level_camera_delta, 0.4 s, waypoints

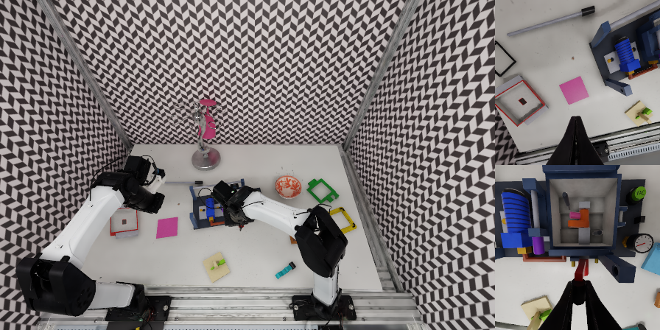R -42 796 385, -6 96 27, 99 2 17, 17. L -327 713 393, 6 97 24, 97 0 -25, 0. Camera 880, -1 77 63, 100 1 0

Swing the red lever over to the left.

R483505498499501499493 L500500500500501500500
